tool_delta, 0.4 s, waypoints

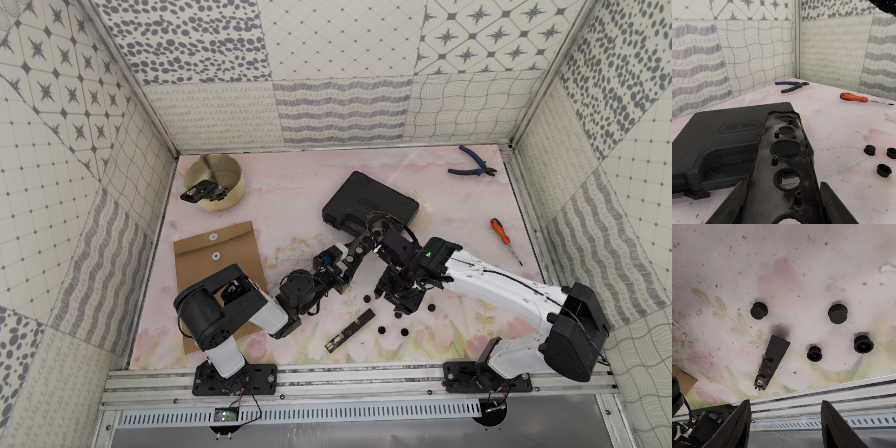R 105 857 292, -28 96 -3, 83 22 -52, 49. L 19 848 410, 69 7 72, 72 5 -69, 49. Camera 977, -2 86 51, 100 2 0

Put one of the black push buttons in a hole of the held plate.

R478522564494489552487 L500500500500500500476
